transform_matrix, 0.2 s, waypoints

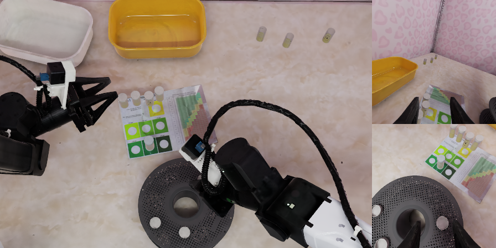R 219 -54 127, 37 52 -77, 78 -62 -4, 42. L 401 138 149, 45 -89 3, -87 -43 23, 42. Camera 20 -6 877, 38 -2 -92, -1 -100 2
right matrix: 0.496 0.783 0.374 0.219 0.589 -0.621 0.517 -0.054 0.637 -0.036 -0.770 0.127; gripper: 0.042
left matrix: 0.191 -0.872 0.450 0.401 0.134 -0.431 -0.892 0.138 0.973 0.230 0.035 0.149; gripper: 0.042

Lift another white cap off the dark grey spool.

right matrix: 0.525 0.737 0.425 0.219 0.577 -0.675 0.459 -0.066 0.626 0.004 -0.780 0.117
left matrix: 0.187 -0.874 0.449 0.401 0.131 -0.431 -0.893 0.138 0.974 0.226 0.033 0.150
